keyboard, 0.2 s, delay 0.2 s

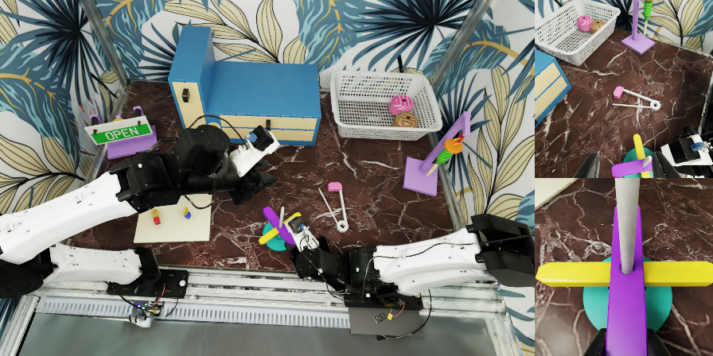R 85 793 278, -48 62 62, 79 0 61, 24. L 12 542 342, 77 50 40, 46 0 -89, 37. Camera 848, 2 86 52, 100 -2 0

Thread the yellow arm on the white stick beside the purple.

R> r7 x24
